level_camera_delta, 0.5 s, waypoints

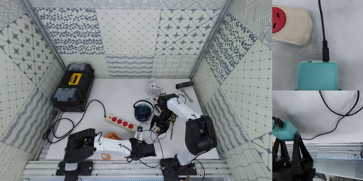R 116 755 277, -41 80 -44, 87 22 -43, 50. L 9 844 247, 4 81 58, 98 8 -18, 40. Camera 884, 0 78 62, 100 0 0

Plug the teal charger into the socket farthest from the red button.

R482515497496499495501 L521475489539527495460
